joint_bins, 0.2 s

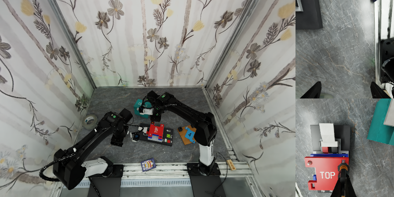R joints 45 113 106 -72 -7 -33, 287 6 167, 4 21 -98, 98 -21 0, 7. L joints -32 70 61 -81 1 69, 153 211 159, -1 2 -100, -98 21 1, 80. Camera -130 52 908, 63 -1 -78, -2 -100 0

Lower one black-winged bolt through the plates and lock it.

128 128 128 128 128 128 0 128 128 128 128 128 128 212
